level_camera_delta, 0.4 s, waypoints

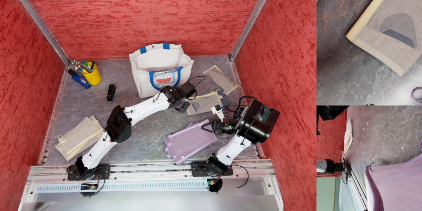R 226 831 310, -93 33 13, 35 92 17, 3. L 120 842 446, 26 91 34, 75 3 -66, 2. Camera 934, -1 88 47, 100 1 0

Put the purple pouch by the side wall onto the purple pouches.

R492519495498501506497 L504478507503485493501
